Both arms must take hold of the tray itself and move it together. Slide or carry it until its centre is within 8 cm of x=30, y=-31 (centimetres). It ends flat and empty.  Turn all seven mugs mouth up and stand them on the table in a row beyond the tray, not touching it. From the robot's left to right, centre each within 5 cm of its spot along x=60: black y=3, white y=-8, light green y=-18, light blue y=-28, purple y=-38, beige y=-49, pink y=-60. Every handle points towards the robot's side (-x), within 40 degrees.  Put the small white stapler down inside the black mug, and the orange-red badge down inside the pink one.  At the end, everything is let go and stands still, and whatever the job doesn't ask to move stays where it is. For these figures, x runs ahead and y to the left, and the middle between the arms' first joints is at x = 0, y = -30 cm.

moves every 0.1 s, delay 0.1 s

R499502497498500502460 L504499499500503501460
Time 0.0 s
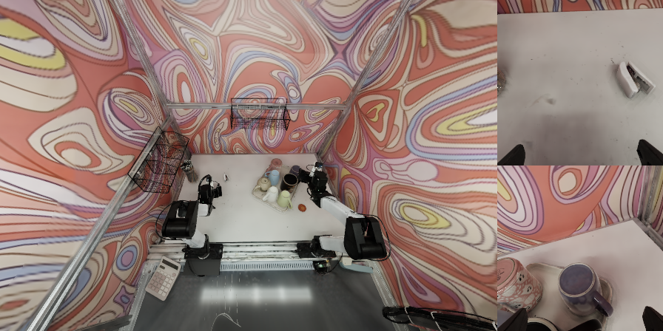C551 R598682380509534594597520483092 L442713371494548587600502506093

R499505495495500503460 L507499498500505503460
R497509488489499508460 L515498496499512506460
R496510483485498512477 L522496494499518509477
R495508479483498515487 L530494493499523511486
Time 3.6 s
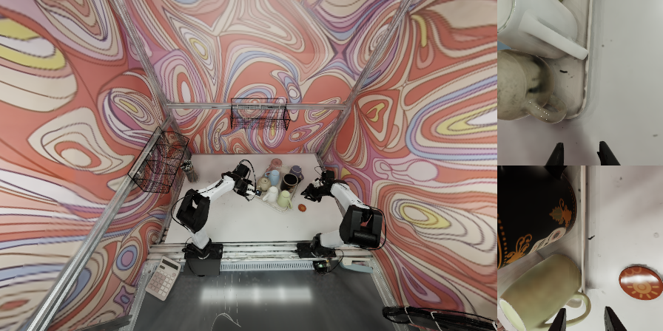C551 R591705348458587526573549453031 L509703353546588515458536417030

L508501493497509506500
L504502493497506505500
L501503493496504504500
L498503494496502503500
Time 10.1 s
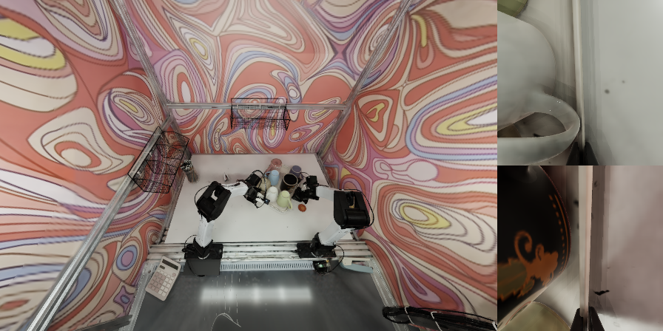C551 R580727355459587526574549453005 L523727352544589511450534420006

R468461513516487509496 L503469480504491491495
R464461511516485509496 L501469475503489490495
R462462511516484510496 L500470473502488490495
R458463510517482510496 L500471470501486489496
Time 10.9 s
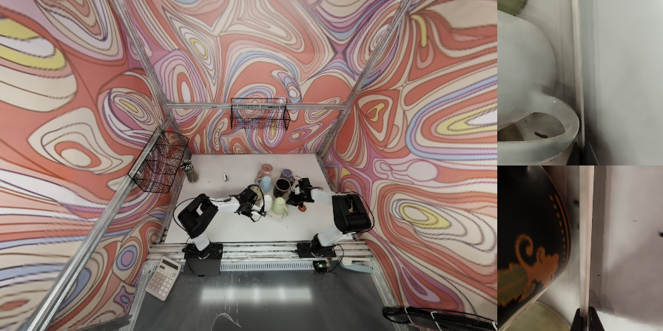C551 R569727346456588516581547465005 L514726333540589521464536414006

R451464510516481513496 L505473469500484486496
R450464510516481514496 L505474469500484486496
R449464510516481515496 L506474469500484485496
R448464510516482515496 L508475470499484485496
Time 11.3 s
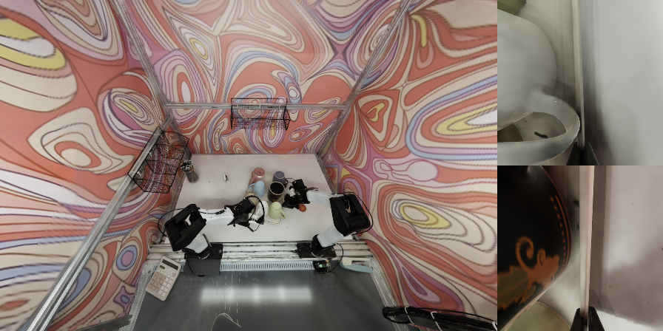C551 R560727340454588508586547478005 L507726319535590526477536409006

R448464511515482516496 L508475471499484485496
R449464513515483516496 L510475476499485485496
R450464514515484516496 L512476479499486485496
R457471514513486514496 L511481483498488487496
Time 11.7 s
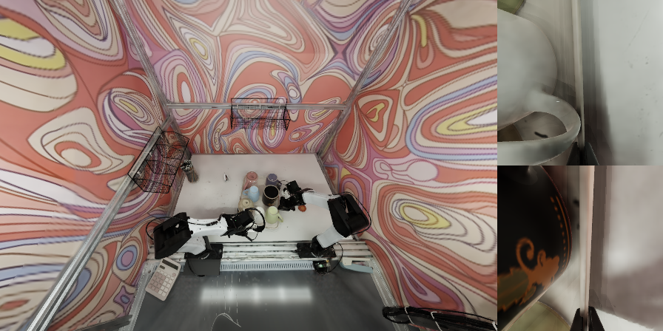C551 R553727335453588503587547487005 L503726309532590530487535407006

R463478514511488512496 L509487486498489488496
R471485514509490509496 L508491489497491490496
R477491513507492507496 L506495491496492492496
R484496511506493505496 L504497493496493494496
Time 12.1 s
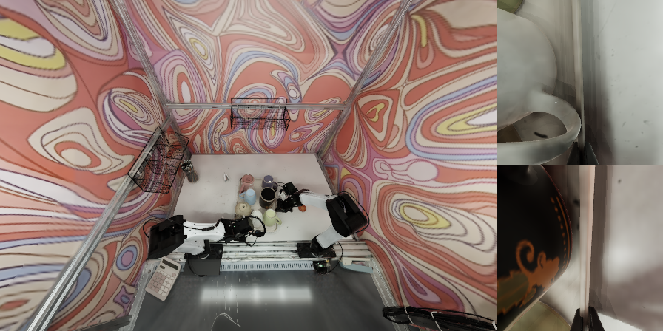C551 R549727332453588499588547493005 L500727303530590532493535407006

R489502508504494502496 L501500493495494495496
R490501508504495502496 L501500493495494495496
R490501508504495503496 L502500494494494495496
R489499508504495503496 L502498494494495495496
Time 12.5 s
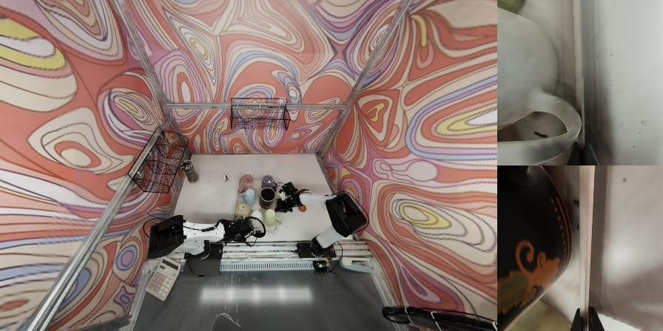C551 R549727332453588499588547493005 L500727302530590532494536407006

R489497508504494503496 L501496493494495496496
R489497508504494503514 L502496493494495496514
R489497508504494503510 L502496493494495496510
R490497508504495503507 L502496494495496496506
R493496509504496502500 L502495497497498497500
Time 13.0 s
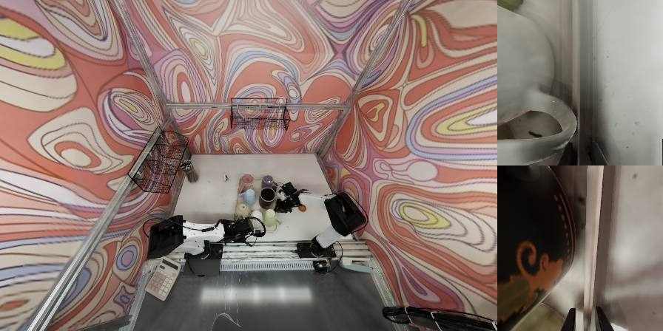C551 R548728332452588498588548494015 L500727301530590530498532405016

R495495509504496501500 L501496498
R496496507504497501500 L501497498
R496495507504497501500 L501498498
R500490507504498502500 L498494497
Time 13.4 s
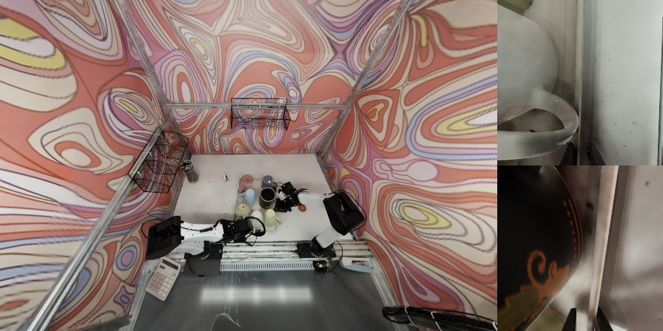C551 R547728332452588498588548496015 L500726301532590530500531405014

R503485507504499501500 L495489494
R509475506503500502500 L491478491
R514465505503500502500 L489471489
R517460504502501503500 L489468491
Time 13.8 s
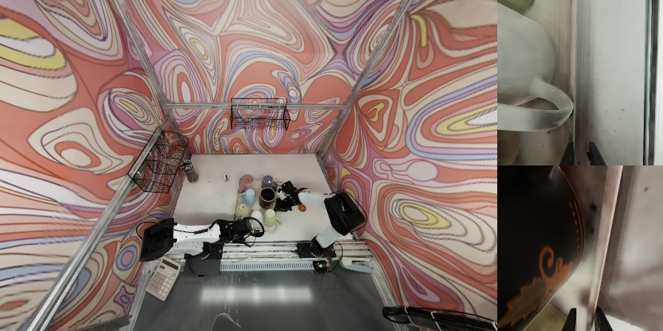C551 R548725333453588498588547499015 L498722299533590528500530405014

R518462499 L488469492
R517482488495500499500 L488482496501499504500
R514497482493500497500 L491492499501499504500
R510503482493501497500 L494498503502498503500
